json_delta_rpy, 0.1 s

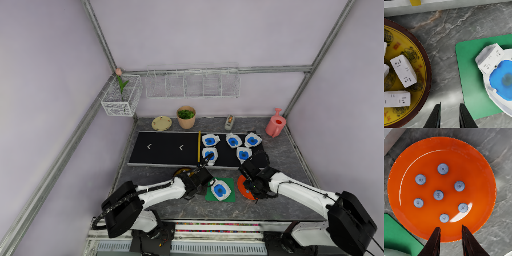R 210 -175 61, 21 -12 -97, -65 -76 -5, 25. L 203 98 62, 36 -18 -91, -17 -98 12, 21. Camera -100 89 894, 64 8 -76, 9 -100 -3

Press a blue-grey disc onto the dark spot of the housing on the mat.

{"right": {"position": {"x": 7.6, "y": -3.0, "z": 0.5}, "rotation": {"roll": 3.3, "pitch": 6.0, "yaw": -2.6}}, "left": {"position": {"x": -3.8, "y": -11.4, "z": -2.2}, "rotation": {"roll": -1.4, "pitch": -2.9, "yaw": 4.6}}}
